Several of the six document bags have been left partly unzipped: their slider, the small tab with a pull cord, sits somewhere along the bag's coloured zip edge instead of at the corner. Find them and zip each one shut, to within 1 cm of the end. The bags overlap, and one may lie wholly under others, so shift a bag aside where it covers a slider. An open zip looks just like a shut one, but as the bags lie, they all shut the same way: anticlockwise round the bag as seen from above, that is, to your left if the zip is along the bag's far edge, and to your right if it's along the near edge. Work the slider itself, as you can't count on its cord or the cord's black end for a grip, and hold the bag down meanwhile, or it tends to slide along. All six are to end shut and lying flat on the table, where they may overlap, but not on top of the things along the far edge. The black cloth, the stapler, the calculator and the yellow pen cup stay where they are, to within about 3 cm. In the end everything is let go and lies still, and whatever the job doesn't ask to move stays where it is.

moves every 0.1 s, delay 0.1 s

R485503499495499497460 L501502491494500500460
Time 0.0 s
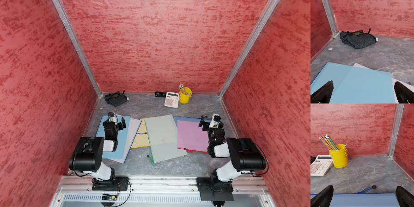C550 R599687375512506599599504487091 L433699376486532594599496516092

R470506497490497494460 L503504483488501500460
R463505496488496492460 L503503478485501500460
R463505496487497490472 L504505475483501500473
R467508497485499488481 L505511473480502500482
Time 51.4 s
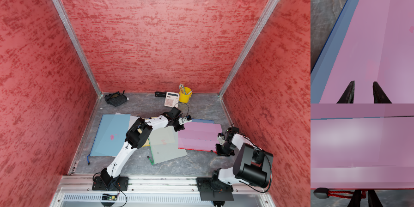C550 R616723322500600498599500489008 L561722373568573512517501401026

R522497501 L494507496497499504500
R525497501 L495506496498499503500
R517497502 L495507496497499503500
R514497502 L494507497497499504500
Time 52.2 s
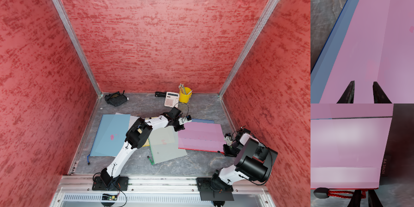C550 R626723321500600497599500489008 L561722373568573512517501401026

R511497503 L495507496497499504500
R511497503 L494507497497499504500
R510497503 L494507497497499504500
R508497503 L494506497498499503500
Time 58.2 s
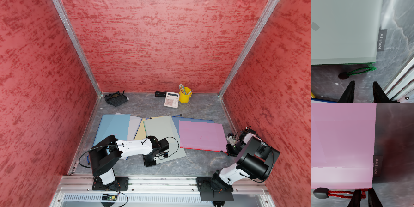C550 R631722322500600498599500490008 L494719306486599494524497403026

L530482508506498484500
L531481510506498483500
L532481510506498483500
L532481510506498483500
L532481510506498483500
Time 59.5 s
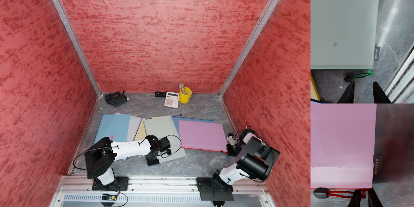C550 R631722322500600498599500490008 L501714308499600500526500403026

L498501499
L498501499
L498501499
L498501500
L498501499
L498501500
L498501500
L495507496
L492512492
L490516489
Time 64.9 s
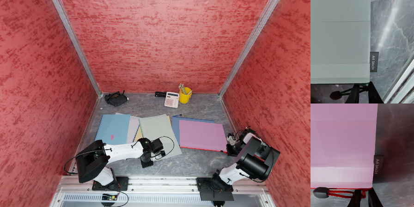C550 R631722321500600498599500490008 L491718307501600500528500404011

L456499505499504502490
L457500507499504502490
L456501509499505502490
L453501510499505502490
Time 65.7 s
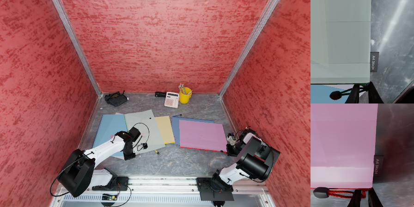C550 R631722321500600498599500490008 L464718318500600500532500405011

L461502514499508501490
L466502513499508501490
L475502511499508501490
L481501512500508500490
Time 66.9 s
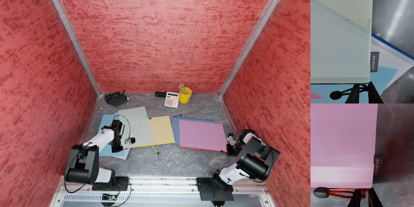C550 R631722321500600498599500490009 L445720328499600498527499404011

L494503504
L495502503
L497500502
L497500501
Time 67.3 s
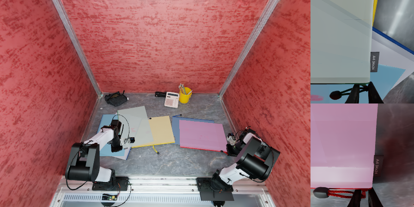C550 R631722321500600498599500490009 L444721329499600499526499404011

L498499500
L498499500
L498499499
hold
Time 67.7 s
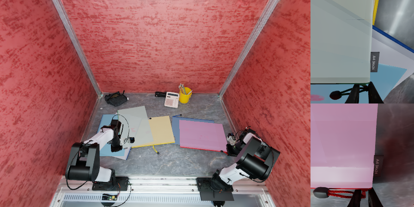C550 R631722321500600498599500490009 L443721329499600499526499403012

hold
hold
hold
R500500500500500500521 L500500499500500500515
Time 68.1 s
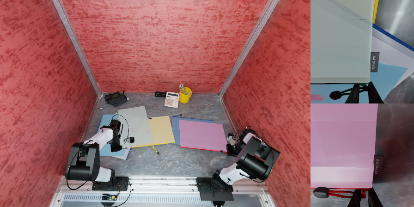C550 R631722321500600498599500490009 L443721329499600499526499403011

R500500500500500500521 L500500499500500500515
R500500500500500500517 L500500499500500500513
hold
hold
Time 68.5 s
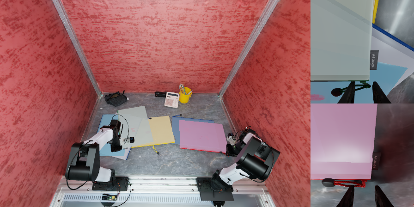C550 R631722321500600498599500490028 L443721329499600499526499403025

hold
L500499499
R500499500
R500494498 L498494498
R500488496 L496489497
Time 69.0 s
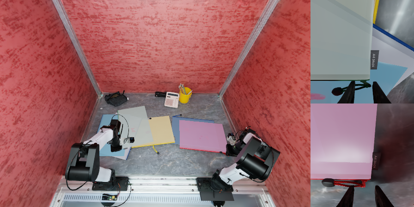C550 R631722321500600498599500490028 L443721329499600500526500403025

R500479496 L495480498
R500472497 L496472499
R488471500500498500500 L505470508499498500500
R474475500 L512471515498495500500
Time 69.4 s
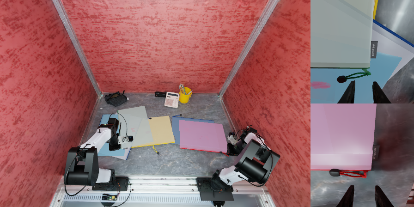C550 R630716321501600499599499490028 L442715330499600501526501404025

R462479499498497501500 L518475519497492500500
R456484500498498501500 L522484522496491500500
R455489498497500502500 L524491523495489500500
R455493496496502502500 L524495526495489501500
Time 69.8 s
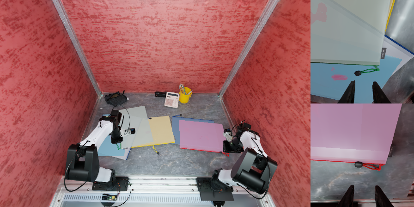C550 R619709323502600502600498498028 L446706338500600503530503405025

R456495496496503502500 L525498529496489501500
R456496496497504501500 L525501530497489501500
R458496497497505500500 L525503530498489501500
R458497498497505500500 L525508530498489501500
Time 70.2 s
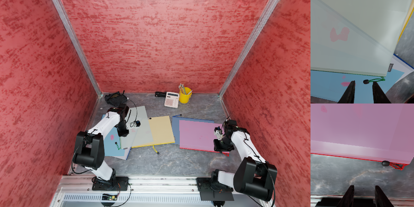C550 R604706324501600501600499503028 L454704349500600501538501407025

R459498499497506500500 L525511531498489501500
R460497501498506499500 L525514532498489501500
R460497503499506499500 L523521529498489501500
R460496505500506499500 L522526527498488501500
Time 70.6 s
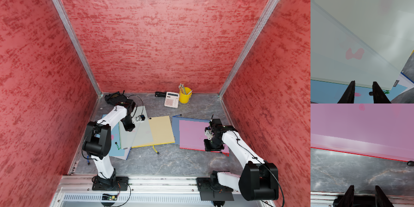C550 R589706323500600498600500506028 L462706359500600500545500411025

R460496508500506499500 L521531525499488501500
R459497509500506499500 L516523519500491501500
R458498510501506499500 L511514513501494500500
R458498510501506499500 L506506508501496500500
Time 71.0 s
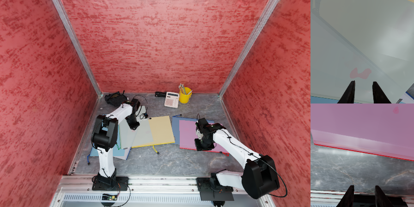C550 R575705324501600497600499507028 L466713365499600497553498415025

R457499511502506500500 L505504506
R456499513502506500500 L505505505
R455500513502505500500 L505506504
R454501513502504500500 L504506503
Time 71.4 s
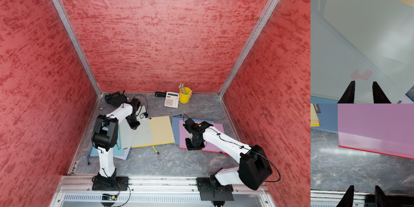C550 R562705324502600496600498508028 L467713366500600498555499416025

R453502513503504500500 L503505502
R454502512503503500500 L502502501
R454503512502503501500
R454503512502503501500
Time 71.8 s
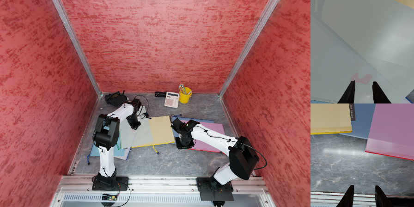C550 R547705326502600496600499509028 L467715366499600497555498417025

R454505512502502500500
R453506511
R453507510502501500500
R455508509
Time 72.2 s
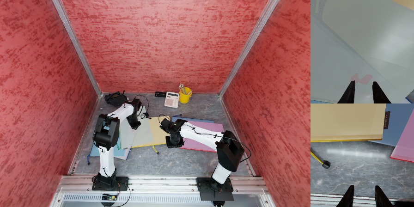C550 R532706328501600497599499510028 L468715366499600498555498417025

R455510509501501499500
R456511509501501499500
R460512507
R473511504500501498500
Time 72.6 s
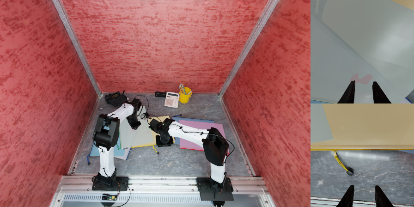C550 R517708330500600498599501512028 L468715366499600498555498417025

R479511503500500498500
R483512504
R482513504
R484513503500500497500
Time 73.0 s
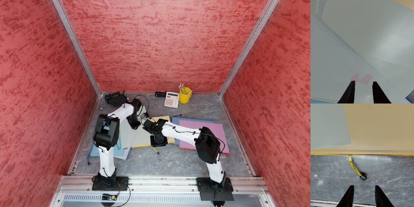C550 R510710331499600498599501513028 L468715366499600498555499417025

R487512503
R489511503
R491510503501500498500
R492510503
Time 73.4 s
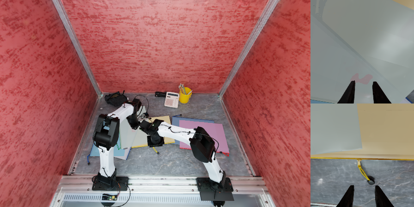C550 R505712331500600498599501513028 L467715366499600498555499417025

R491510503
R490510504
R493510503
R497509502
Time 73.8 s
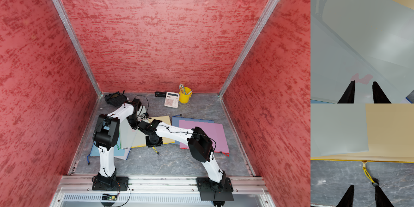C550 R503713332499600498599501514028 L467715366499600498555499417025

R499508502
R499507502
R499507502
R499507503
R500507502
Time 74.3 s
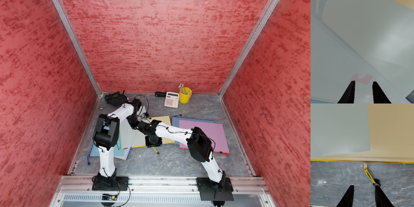C550 R502714331500600498599501514028 L468715366499600498555499417025

R500504502
R501501502
R500500503
R501500502
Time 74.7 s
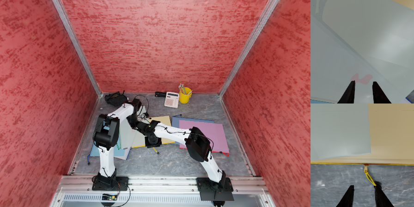C550 R502715332501600498599499513028 L468715366499600498555499417025

hold
hold
hold
hold
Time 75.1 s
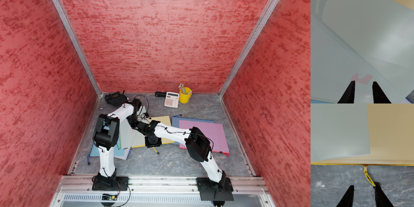C550 R502715332502600499599499513028 L468715367499600498555499417025

R501507504 L500507500
R501513508499501500500 L500512500
R501515509 L499514499
R501517507 L499516497
R500514506 L498516494
R500513504 L498516494
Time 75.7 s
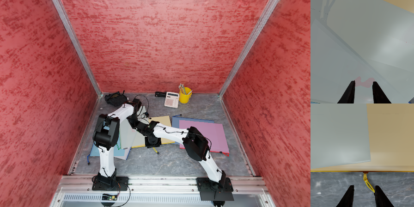C550 R502719333503600498599498513028 L468716368500600501555500417025

R501512503 L497515493497500501500
R502513502 L497516492497500501500
R502512502 L497517492497500501500
R503512502 L497518493497500501500
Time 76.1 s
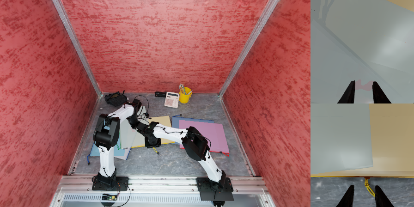C550 R502721333502600498599498513028 L468717368500600501555501417025

R503512502 L498519493497500501500
R503510502 L498517493497500501500
R502508502 L497514493496500501500
R502506502 L497512493496500501500
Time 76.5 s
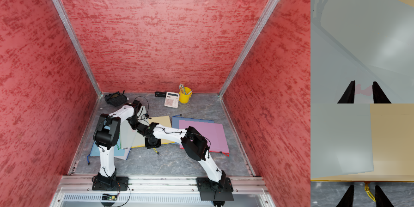C550 R502723333502600498599498513028 L468719368500600501555501417025

R503506502 L497511493497500501500
R503505502 L498510493497500501500
R503505501 L498509493497500501500
R503504501 L498508493497500501500
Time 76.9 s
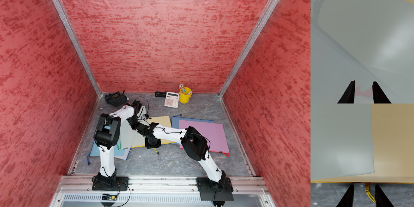C550 R502724334502600499599499512028 L468720368500600501555500417025

R502503500 L498506495
L498505496
R501502500 L498505496
R501502499 L499504496
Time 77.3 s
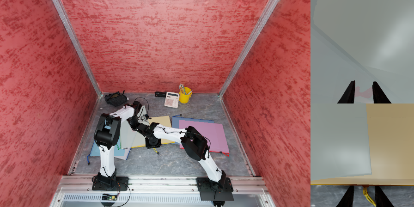C550 R502724334502600498599499512028 L468721367500600500555500417025

R501502499 L498504496
R501502499 L498504496
R501502499 L499504496
R501502499 L498504496
R501502499 L498504496
R501501499 L498504496
R501502499 L498504496
R501501499500500499471 L498504496
R501501499500500499471 L499504496
